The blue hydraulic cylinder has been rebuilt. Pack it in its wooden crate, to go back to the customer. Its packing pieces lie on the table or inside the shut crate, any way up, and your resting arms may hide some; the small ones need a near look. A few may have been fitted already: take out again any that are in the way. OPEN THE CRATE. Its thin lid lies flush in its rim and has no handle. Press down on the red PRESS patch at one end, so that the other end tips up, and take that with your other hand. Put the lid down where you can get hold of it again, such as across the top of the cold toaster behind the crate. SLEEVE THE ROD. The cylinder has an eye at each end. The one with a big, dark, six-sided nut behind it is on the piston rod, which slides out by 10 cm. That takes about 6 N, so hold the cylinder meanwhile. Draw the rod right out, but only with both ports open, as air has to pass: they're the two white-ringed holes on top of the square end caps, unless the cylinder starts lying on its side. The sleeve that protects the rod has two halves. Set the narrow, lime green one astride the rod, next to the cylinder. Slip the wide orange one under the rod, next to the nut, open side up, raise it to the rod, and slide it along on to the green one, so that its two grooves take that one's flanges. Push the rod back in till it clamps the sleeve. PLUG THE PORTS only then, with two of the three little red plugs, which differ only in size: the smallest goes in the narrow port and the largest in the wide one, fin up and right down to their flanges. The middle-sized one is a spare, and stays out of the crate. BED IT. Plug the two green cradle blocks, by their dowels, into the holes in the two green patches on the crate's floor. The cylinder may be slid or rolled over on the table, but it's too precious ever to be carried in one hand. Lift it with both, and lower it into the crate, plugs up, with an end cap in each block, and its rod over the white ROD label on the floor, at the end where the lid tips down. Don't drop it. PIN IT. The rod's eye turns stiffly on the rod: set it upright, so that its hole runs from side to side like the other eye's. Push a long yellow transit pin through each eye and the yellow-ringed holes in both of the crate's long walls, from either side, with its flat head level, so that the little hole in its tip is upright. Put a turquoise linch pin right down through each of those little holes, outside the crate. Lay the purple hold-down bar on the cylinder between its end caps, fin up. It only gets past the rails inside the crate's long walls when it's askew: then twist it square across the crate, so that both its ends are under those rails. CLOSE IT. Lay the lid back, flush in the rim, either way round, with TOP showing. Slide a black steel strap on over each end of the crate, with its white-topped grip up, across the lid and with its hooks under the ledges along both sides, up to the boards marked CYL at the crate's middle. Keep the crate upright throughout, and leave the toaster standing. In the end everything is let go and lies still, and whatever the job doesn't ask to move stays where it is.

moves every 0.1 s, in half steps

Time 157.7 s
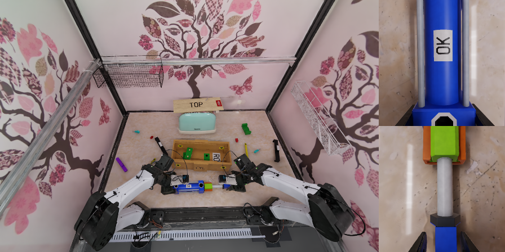C550 R551714319452588499496499600037 L483711316541591501505499400054

R502508504
R500506503
R502504501
hold
